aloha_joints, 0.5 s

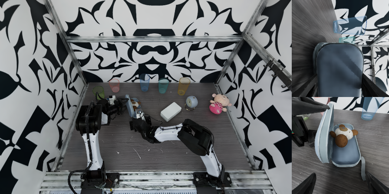R joints 60 125 72 16 34 23, 358 109 52, 82 30 -49, 33 -94 -3, 89. L joints 2 126 54 57 54 -75, 481 196 65, 61 -77 -18, 7 -17 98, 74. Camera -121 69 890, 62 -1 -78, -1 -100 1
[0.043, 2.191, 0.941, 0.990, 0.939, -1.304, 0.82, 1.041, 2.178, 1.257, 0.283, 0.587, 0.407, 0.99]

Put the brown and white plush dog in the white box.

[0.043, 2.191, 0.943, 0.987, 0.939, -1.304, 0.71, 0.888, 2.130, 1.404, -0.025, 0.237, 0.407, 0.54]
